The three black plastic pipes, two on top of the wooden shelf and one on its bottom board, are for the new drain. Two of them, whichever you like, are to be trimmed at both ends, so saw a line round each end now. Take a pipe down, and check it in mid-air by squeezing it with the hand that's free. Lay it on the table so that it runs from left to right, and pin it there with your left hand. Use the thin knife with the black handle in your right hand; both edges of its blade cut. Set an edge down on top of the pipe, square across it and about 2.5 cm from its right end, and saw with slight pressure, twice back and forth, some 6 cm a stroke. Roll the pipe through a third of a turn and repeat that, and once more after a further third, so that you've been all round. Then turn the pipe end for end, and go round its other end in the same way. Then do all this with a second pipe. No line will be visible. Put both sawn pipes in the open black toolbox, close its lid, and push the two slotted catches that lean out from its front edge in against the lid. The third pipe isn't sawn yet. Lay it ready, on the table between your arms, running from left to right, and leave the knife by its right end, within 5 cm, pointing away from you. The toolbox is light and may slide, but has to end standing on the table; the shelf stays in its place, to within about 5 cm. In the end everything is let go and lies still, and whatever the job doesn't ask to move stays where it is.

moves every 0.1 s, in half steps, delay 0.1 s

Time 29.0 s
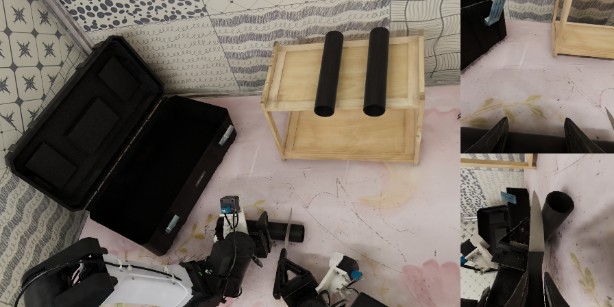C552 R466701319454522586511598481018 L447703351519542589598492483060

R505470466505492505490 L479602445464516522500
R506472480505494505490 L481602457464516522500
R504484489 L484602471466516523500
R503510495 L490602492468516521500
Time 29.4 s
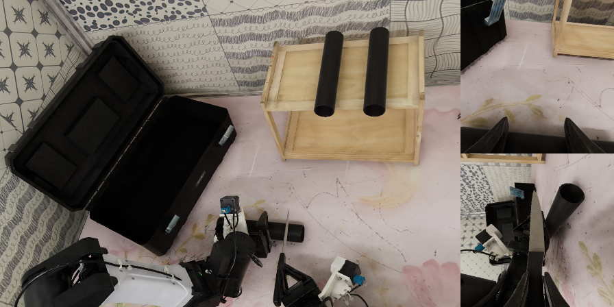C552 R466695316451517586507599485018 L447703351519542589598492483060

R506518501495498495490 L498602509469518520500
R506518509495498495490 L498604519469518520500
R508518517497498495490 L498604521472518522500
R505514524497496496490 L498606521472518522500
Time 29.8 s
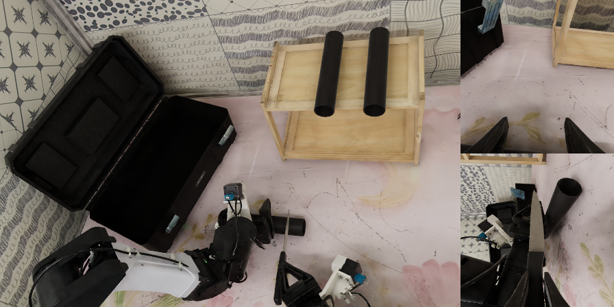C552 R467695317452517586507599485018 L450703360519541589598491483060

R501514526497496495490 L498606521472518522500
R499514525497494495490 L494608511472516522500
R497516523496494493490 L492608502472516522500
R498520519496494493490 L490596490474514522500
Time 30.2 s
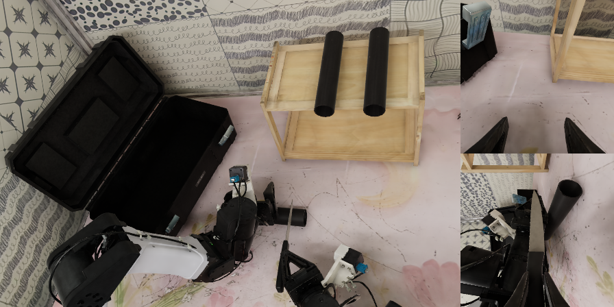C552 R468694322453516587506599485018 L452703370520538590598492482060

R497522515496494493490 L488582482477512519500
R497524507496494493490 L491558484485512517500
R496522501496494493490 L493536493493510514500
R495518497496494493490 L496514499498508511500
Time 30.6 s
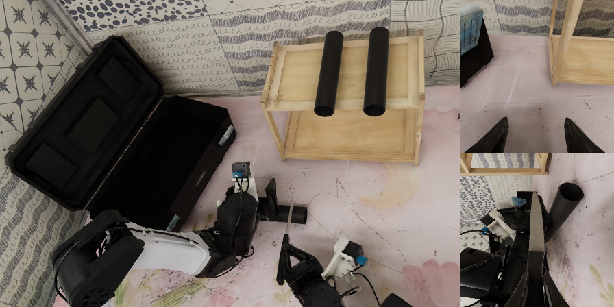C552 R468695325453517587506599484018 L453703371521538590598494479060

R495518497499494494490 L496494503502506508500
R495516497499496494490 L496478499501504506500
R498514498499496494490 L495462495
R498508498 L491460475
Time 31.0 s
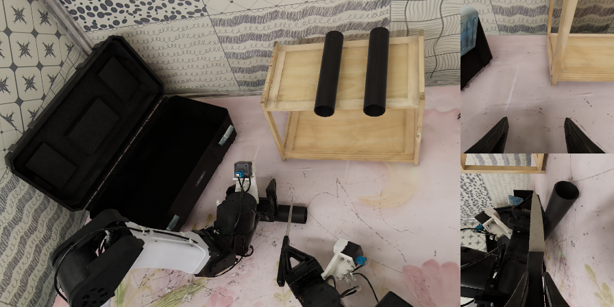C552 R468696324452519586508598483018 L453703372522539589597498477060

L489460457498502500500
L483490444495502503500
L480524433491502506500
L479550445489500506500
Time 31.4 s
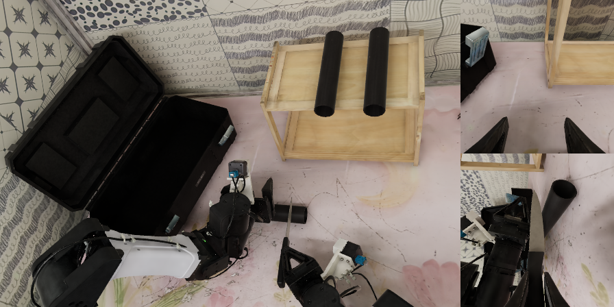C552 R468697324451520585510598483018 L452697367524538589597497476060

L478558460489498504500
L480556469486496503500
L481562469484496503500
L484556471485498505500
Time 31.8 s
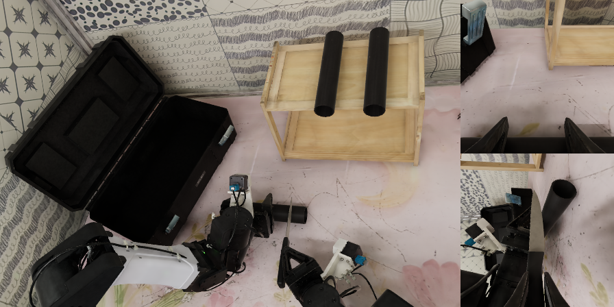C552 R468697324451520585510598483018 L451702362523543587597497476060

L481560469483498508500
L480568463478500511500
L478576460476502511500
L477582458472504514500
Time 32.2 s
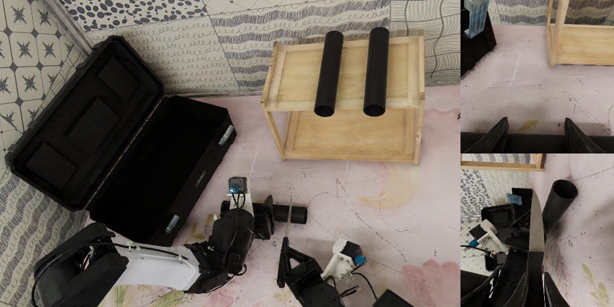C552 R468697324451520585510598483018 L451703361522543588597494478060

L477584456473504516500
L474588454469506519500
L474594450467506519500
L473598446465506519500
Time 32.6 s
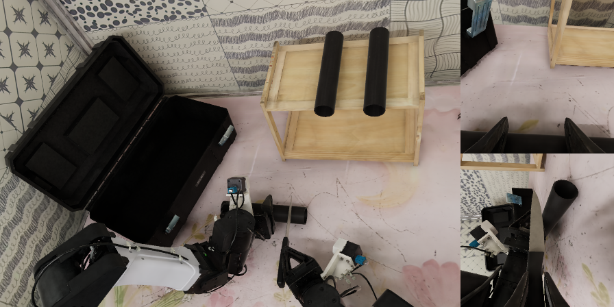C552 R468697324451519585510598483018 L450703361522543588598493479060

L472602444463508520500
L472604444464508522500
L472604444464508524500
L472604444464510524500
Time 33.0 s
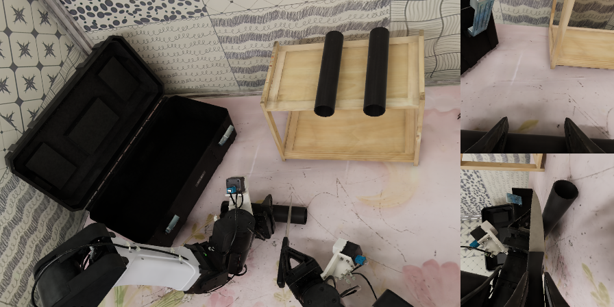C552 R468697324451519585510598483018 L450703361521542588598491480060

L472604444464510524500
L472604444464510524500
L472604444464510524500
L472604444464510524500
L472604444464510524500
L472604444464510524500
R498512500498500498490 L472604444464510524500
R498526502493502495490 L472604444464510524500
R496536503491502494490 L472604444464510524500
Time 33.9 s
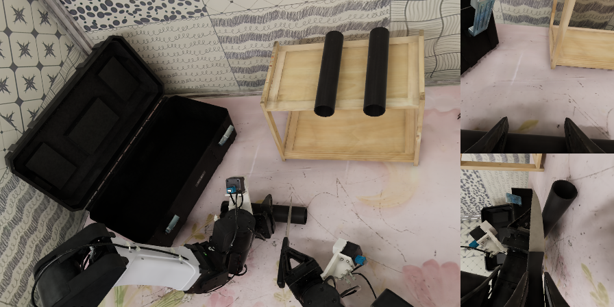C552 R468698324451520585510598482018 L450703361521542588598491481060

R496534503491500494490 L472604444464510524500
R498524502493502495490 L472604444464510524500
R502522498493502495490 L472604444464510524500
R504524520495506495490 L472604444464510524500
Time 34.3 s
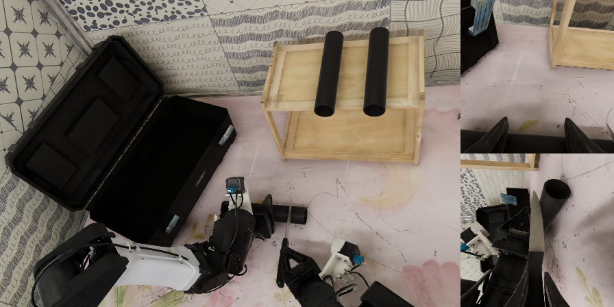C552 R467700325452522585511598481018 L450703361521542588598491481060

R505524546495510497490 L472604444464510524500
R510528571495516497490 L472604444464510524500
R516530580495518497490 L472604444464510524500
R513526554495512497490 L472604444464510524500
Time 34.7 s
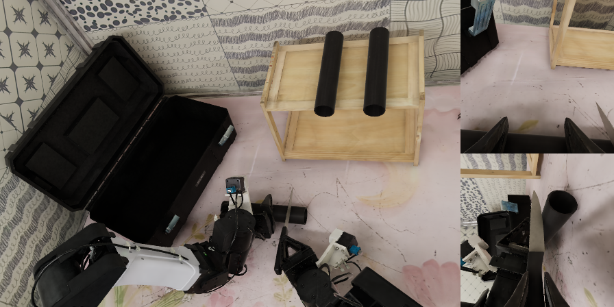C552 R467701333456520587510598482018 L450703361521542588598491481060

R512526538493510497490 L472604444464510524500
R512524528493508497490 L472604444464510524500
R504520497493502495490 L472604444464510524500
R499514464491494494490 L472604444464510524500
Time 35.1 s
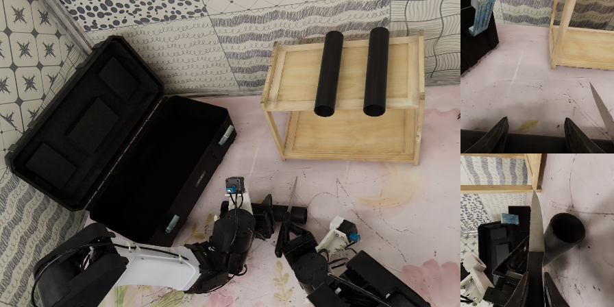C552 R468703341460520590508598482018 L450703361521542588598491481060

R495510427491488494490 L472604444464510524500
R493508404488484492490 L472604444464510526500
R492510422491486494490 L472604444464510526500
R495514438491488494490 L472604444464510526500
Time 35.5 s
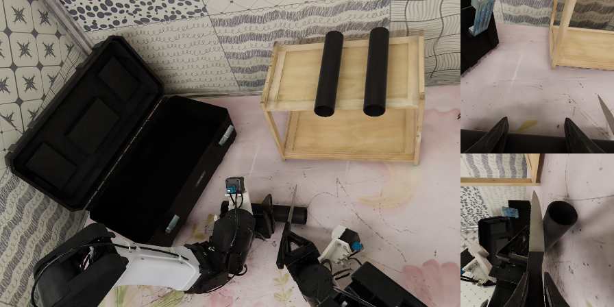C552 R468701333456520588510598482018 L450703361521542588598491481060

R502518451491492494490 L472604444464512524500
R503520483491498494490 L472604444464512524500
R502520520493504495490 L472604444464512524500
R507526556495512495490 L472604444464510524500
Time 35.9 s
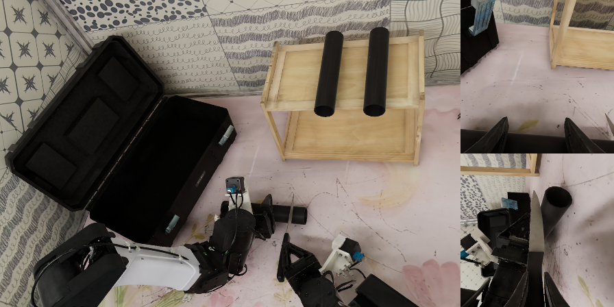C552 R467701328454521586510598482018 L450703361521543588598491481060

R510528578495516497490 L472604444464512524500
R512526557495512497490 L472604444464512524500
R512526538493510497490 L472604444464512524500
R509524527493506497490 L472604444464512524500
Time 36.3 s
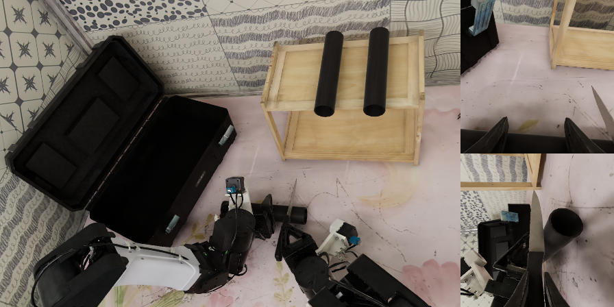C552 R468702339459520589509598482018 L450703361521543588598491481060

R503518495493500495490 L472604444464512524500
R499514464491494496490 L472604444464512524500
R494510428491488494490 L472604444464512524500
R491508404488484492490 L472604444464512524500
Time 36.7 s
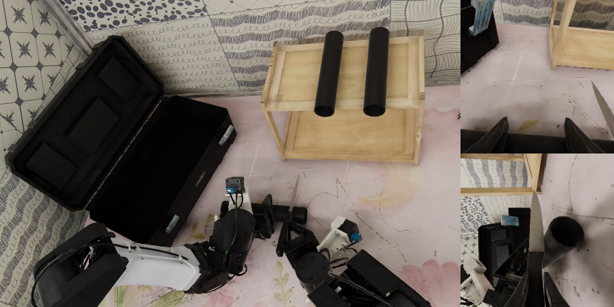C552 R469702339460520590508598482018 L450703361521543588598491481060

R490510422491486494490 L472604444464512524500
R495514438491488494490 L472604444464512524500
R502518451491492494490 L472604444464512524500
R505492456496494499490 L472604444464512524500
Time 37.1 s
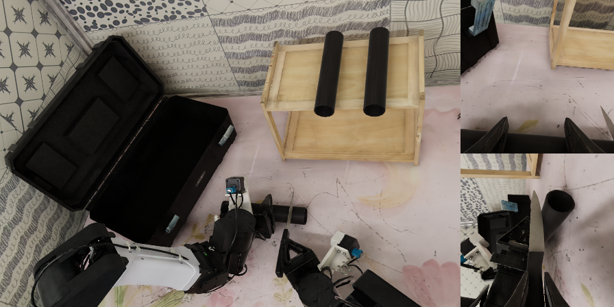C552 R468701329455521587510598482018 L450703361521543588598491481060

R503466467503494504490 L472604444464512524500
R504468481 L477604458466512523500
R500478490 L480604471466512523500
R503500495 L484604493468510523500
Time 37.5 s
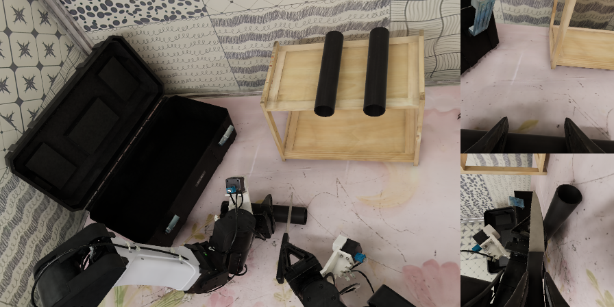C552 R468696326453517586508598485018 L450703361521543588598491481060

R504508499495498497490 L492604510472512522500
R506508509 L494606522472514522500
R506506517 L493608524472514522500
R504504518 L489608504470514522500
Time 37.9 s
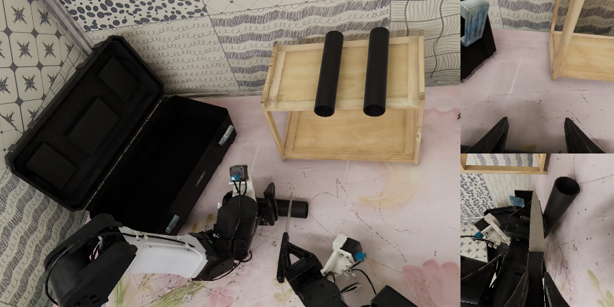C552 R468696327452518586508598484018 L453703370520541589598491482060

R499504516 L487610498470514522500
R499510515495498495490 L484610493470512524500
R501512514495498495490 L485610497472510522500
R500512510495500495490 L483610489471510520500
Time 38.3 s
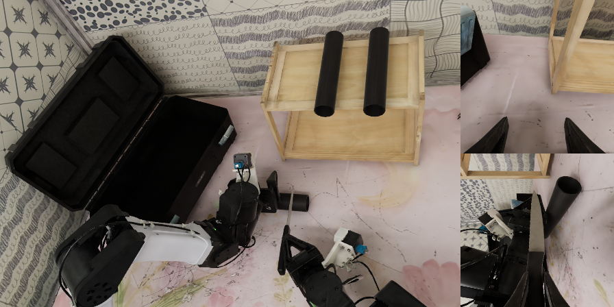C552 R469695330452517586507599484018 L454703377521540589598492480060

R500514510497498495490 L482610483471510520500
R500514510497498495490 L482610481469510520500
R501512514497498495490 L482610481469508520500
R501506514 L482610481469508519500
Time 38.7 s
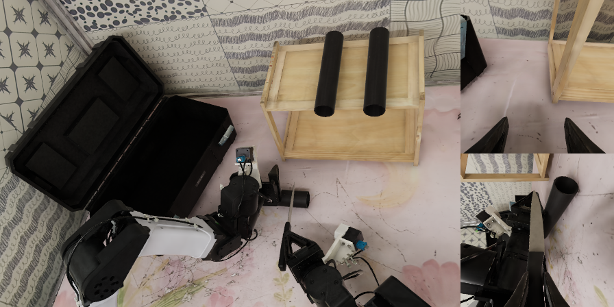C552 R470696332453518586507598483018 L455703381522539590598493479060

R498506511497498495490 L481610475469508519500
R500510510497498495490 L480610469469508519500
R500512510496498493490 L477610466469508519500
R500512510497498495490 L477610466469508519500
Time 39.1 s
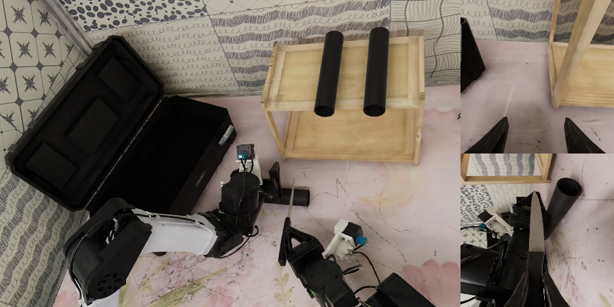C552 R470695334453518586507598484018 L456703382522538590598493479060

R499510504497498495490 L477610466469508519500
R498510500497498495490 L477610466469508519500
R498510498497498495490 L477610466469508519500
R498508500 L477608466469506519500
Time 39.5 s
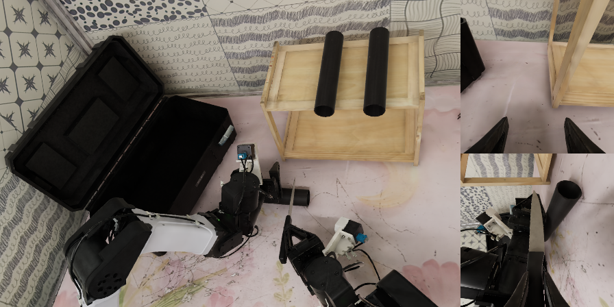C552 R470696335453518586507598483018 L456703382522538590597494479060

R498508500 L477610466469506519500
R498506500 L477608466469506519500
L477610466469506519500
L477608466469506519500
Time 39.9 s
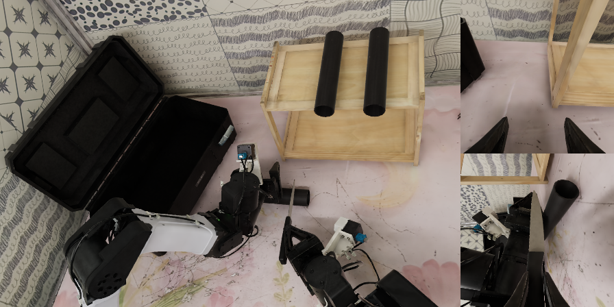C552 R470697335453520586509598482018 L456703382522538590597494479060

L477608466469506519500
L477610466469506519500
L477608466469506519500
R500496500 L477608466469506519500
L477608466469506517500
L477608466469506517500
L477608466469506519500
L477610466469506519500
R500510500498502498490 L477608466469506519500
R498524502495502497490 L477608466469506519500
R496534503493502495490 L477608466469506517500
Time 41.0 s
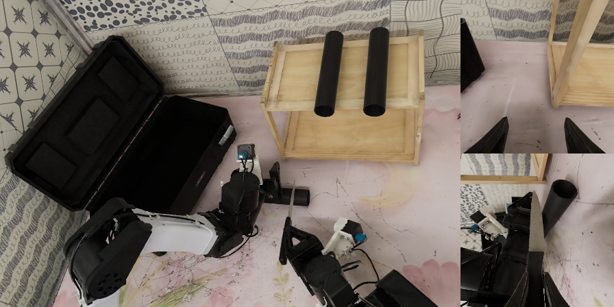C552 R470697335453521586510598482018 L456703382522538590597494478060

R498544502491502494490 L477608466469506517500
R500532500493502495490 L477608466469506517500
R502524500493502497490 L477608466469506517500
R506524521495506497490 L477608466469506519500
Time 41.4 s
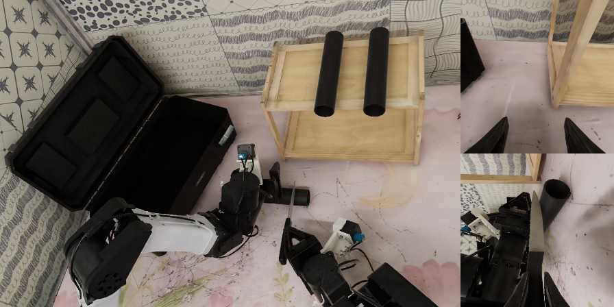C552 R469700336453523585511597480018 L456703382522538590597494478060

R508524547496510499490 L477608466469506519500
R510528571498514498490 L477608466469506517500
R519532584498516500490 L477610466469506517500
R518532568498514498490 L477608466469506517500
